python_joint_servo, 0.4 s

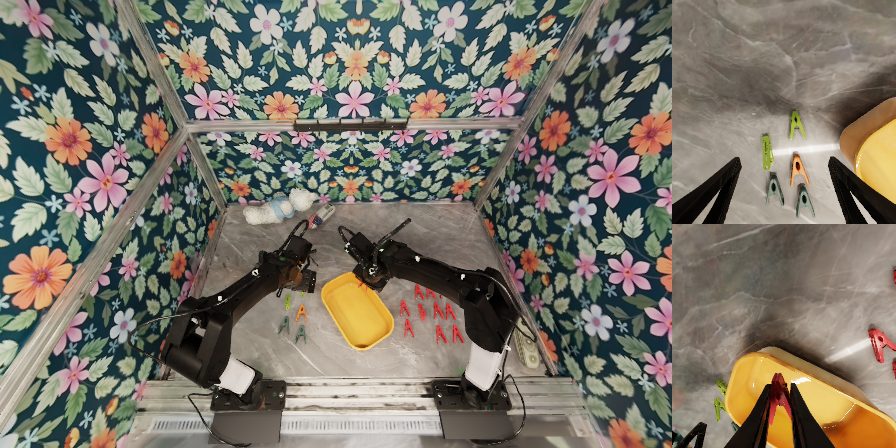R joints 45 107 83 -52 10 81, 308 -38 110, 29 5 -96, -57 -79 -21, 20. L joints -25 87 57 -42 -8 -15, 306 192 98, 32 1 -95, -14 -99 -5, 87. Camera -109 54 904, 63 1 -77, 0 -100 -1
right.servo_j([0.788, 1.869, 1.455, -0.912, 0.180, 1.415])
right.gripper.move(0.020)
left.servo_j([-0.442, 1.517, 0.993, -0.727, -0.133, -0.258])
left.gripper.move(0.087)

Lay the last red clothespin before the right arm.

right.servo_j([0.681, 1.743, 1.323, -0.838, 0.127, 1.143])
right.gripper.move(0.008)
left.servo_j([-0.411, 1.661, 1.117, -0.554, -0.150, -0.112])
left.gripper.move(0.088)
